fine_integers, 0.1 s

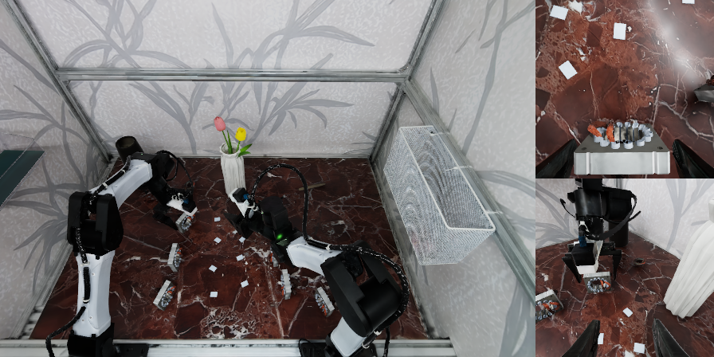R 362 -11 169, 58 77 -27, 80 -60 3, 49. L 407 175 55, -21 -38 -90, -88 48 1, 87. Camera -102 -110 867, 64 -1 -76, 0 -100 1
36213,-1067,16868,-19211,-9854,-14718,4911,40670,17475,5529,13992,-23512,3129,8675

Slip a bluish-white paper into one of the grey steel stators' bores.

33370,-203,13909,-20124,-10543,-13617,4991,40751,17457,5741,14021,-23535,3178,8802
